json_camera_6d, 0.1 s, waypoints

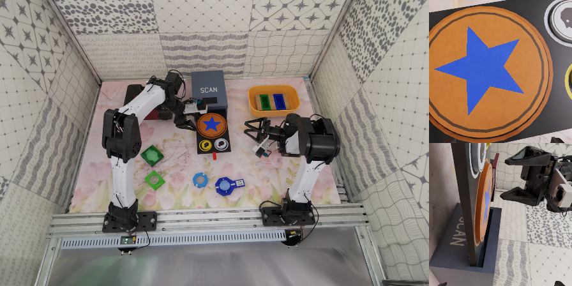R 141 -64 983, -96 -21 18, -8 -40 -91, 71. L -84 -90 993, 60 46 65, -11 86 -50, 68. Camera 941, 0 -49 -87
{"right": {"position": [0.141, -0.064, 0.983], "rotation": [-0.268, 0.892, -0.365, -0.085, -0.399, -0.913], "gripper": 0.071}, "left": {"position": [-0.084, -0.090, 0.993], "rotation": [0.793, -0.230, -0.564, -0.110, 0.856, -0.505], "gripper": 0.068}}

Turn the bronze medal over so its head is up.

{"right": {"position": [0.142, -0.064, 0.984], "rotation": [-0.269, 0.891, -0.364, -0.089, -0.400, -0.912], "gripper": 0.071}, "left": {"position": [-0.077, -0.095, 1.006], "rotation": [0.790, -0.255, -0.557, -0.063, 0.871, -0.488], "gripper": 0.069}}
